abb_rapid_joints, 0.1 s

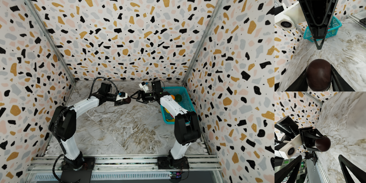R joints 15 99 74 -21 -57 28, 373 -56 217, 15 91 -40, 30 -42 -86, 92. L joints -23 107 76 -11 51 55, 383 -1 186, 13 -90 -41, -95 1 -32, 46. Camera -118 -58 899, 63 -2 -78, -1 -100 1
T_ROB_R: MoveAbsJ [15.1,99.3,74.5,-21.1,-56.7,28.2], vmax, fine, tool0;
T_ROB_R: g_MoveTo 92.5;
T_ROB_L: MoveAbsJ [-23.4,106.9,76.0,-10.7,50.7,55.1], vmax, fine, tool0;
T_ROB_L: g_MoveTo 46.0;

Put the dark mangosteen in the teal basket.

T_ROB_R: MoveAbsJ [20.5,104.4,74.4,-10.9,-52.3,34.5], vmax, fine, tool0;
T_ROB_R: g_MoveTo 93.8;
T_ROB_L: g_MoveTo 1.8;
